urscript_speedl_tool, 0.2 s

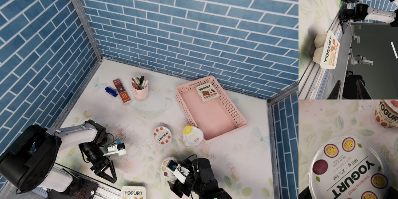R 119 710 2, -46 83 31, 57 2 82, 92. L -142 633 -19, 67 18 -72, 12 -98 -14, 26. Camera 752, 0 88 47, 100 0 0

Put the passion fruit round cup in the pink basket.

speedl(in_tool([-0.003, 0.001, -0.002, 0.00, 0.02, 0.01]), a=5) # right
rq_move(0) # right
speedl(in_tool([0.000, 0.000, 0.000, 0.00, 0.00, 0.00]), a=5) # left
rq_move(182) # left
